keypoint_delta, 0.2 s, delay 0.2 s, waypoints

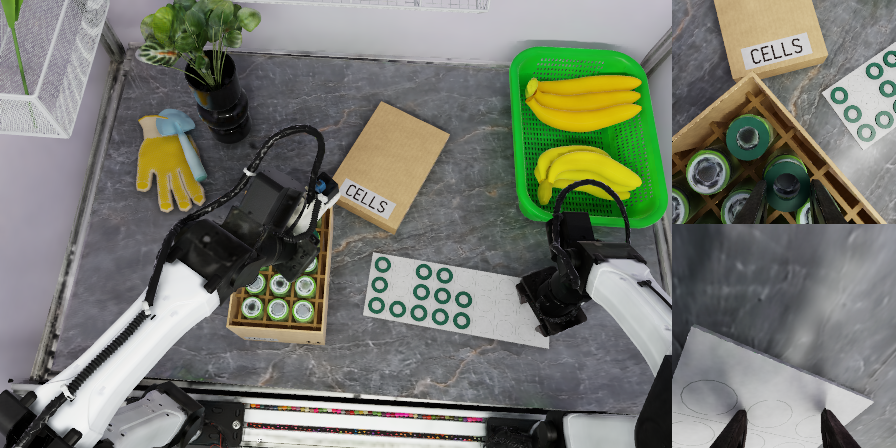R 357 883 151, -2 99 -11, 36 -10 -93, 50. L -46 728 241, 36 86 36, 70 0 -71, 29. Camera 901, 0 94 34, 100 0 0

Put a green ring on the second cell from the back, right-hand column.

R499500500503500500501500500 L502509503492505499497505492
